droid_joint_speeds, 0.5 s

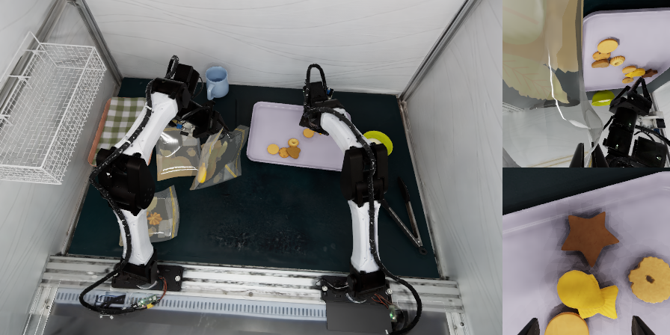R joints 15 136 115 -43 18 31, 553 -204 56, 47 -18 -86, -34 -94 1, 62. L joints -13 115 109 -69 40 -103, 403 108 197, 6 -68 -73, 99 -4 11, 5. Camera -117 14 961, 47 1 -88, 6 -100 2

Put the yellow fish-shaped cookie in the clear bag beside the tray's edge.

[-0.02, 0.12, 0.01, 0.12, -0.01, -0.03, 0.32, -0.25, 0.22, 0.30, -0.19, -0.47, -0.11, 1.00]
